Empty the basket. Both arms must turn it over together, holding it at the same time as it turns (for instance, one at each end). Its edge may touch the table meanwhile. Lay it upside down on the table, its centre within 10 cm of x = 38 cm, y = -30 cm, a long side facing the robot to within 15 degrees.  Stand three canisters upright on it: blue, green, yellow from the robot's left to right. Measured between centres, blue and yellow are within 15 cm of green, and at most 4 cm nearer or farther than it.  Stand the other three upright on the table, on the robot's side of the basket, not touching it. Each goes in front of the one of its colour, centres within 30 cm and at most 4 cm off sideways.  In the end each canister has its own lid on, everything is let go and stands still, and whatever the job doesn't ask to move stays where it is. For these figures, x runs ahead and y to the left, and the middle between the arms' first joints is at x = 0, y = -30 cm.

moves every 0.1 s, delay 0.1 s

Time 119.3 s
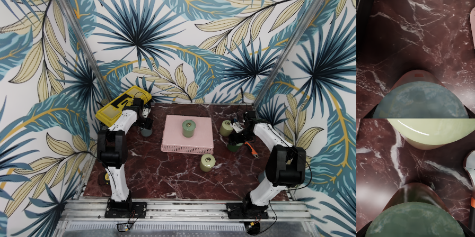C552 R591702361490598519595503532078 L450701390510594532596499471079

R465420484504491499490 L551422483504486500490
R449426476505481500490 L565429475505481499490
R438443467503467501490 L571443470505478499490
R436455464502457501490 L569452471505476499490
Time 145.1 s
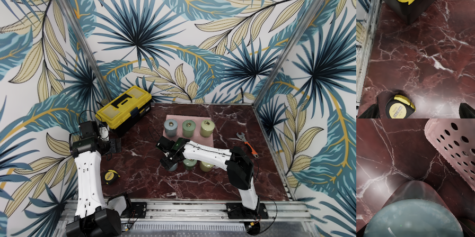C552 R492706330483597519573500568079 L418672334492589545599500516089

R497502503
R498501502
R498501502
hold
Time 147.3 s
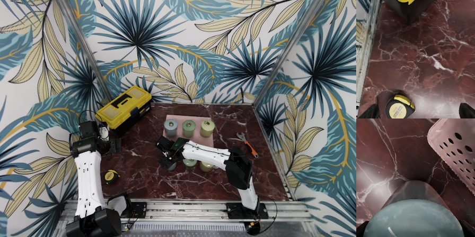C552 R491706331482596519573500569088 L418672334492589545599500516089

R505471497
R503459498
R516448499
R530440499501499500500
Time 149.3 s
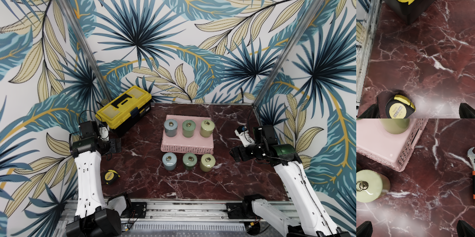C552 R577670330482586547593499537089 L418672334492589545599500516089

R497497496502496502500
R497497496502497502500
R498497496
R499497496
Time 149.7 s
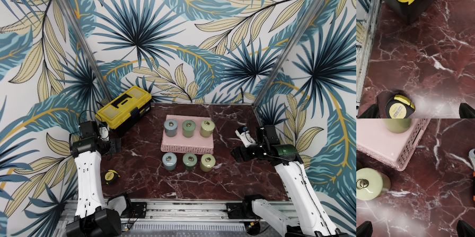C552 R577670330480586547592500539089 L418672334492589545599500516089

R499497497
R500498499
hold
hold
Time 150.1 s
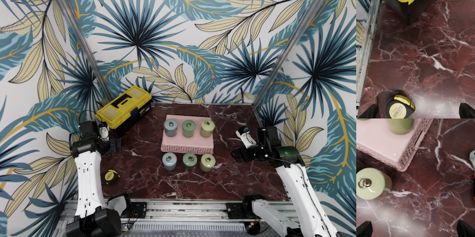C552 R577669329479585548591500540089 L418672334492589545599500516089

hold
hold
hold
hold
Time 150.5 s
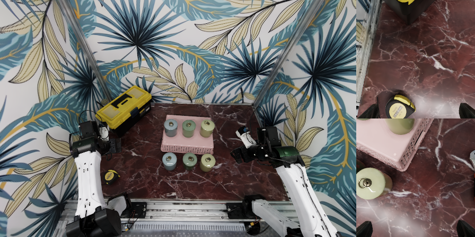C552 R577669329478585548591501540089 L418672334492589545599500516089

hold
hold
hold
hold
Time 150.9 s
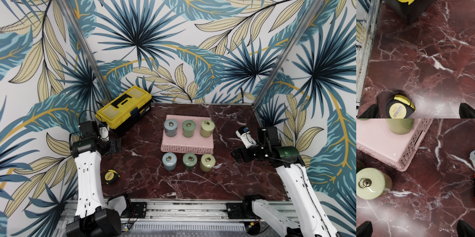C552 R577669329478585548591501540089 L418672334492589545599500516089

hold
hold
hold
hold
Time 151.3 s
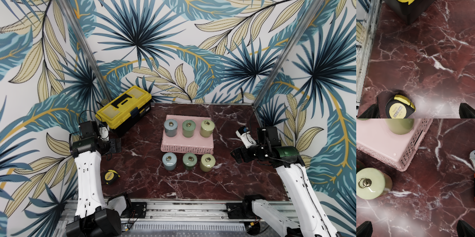C552 R577669329478585548592501540089 L418672334492589545599500516089

done
